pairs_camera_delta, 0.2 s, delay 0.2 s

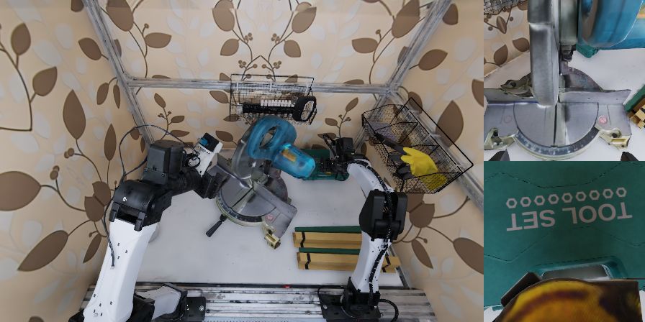R 421 32 1023, 6 14 99, 99 8 -7, 72. L -70 29 592, 56 -14 82, 75 51 -43, 72. Camera 909, 2 -65 -76

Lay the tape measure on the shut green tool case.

R: position x=+14 y=-52 z=+41 rotation rx=+4.6 ry=-0.3 rz=+0.3 grip=-22 | L: position x=+0 y=+0 z=+0 grip=-1
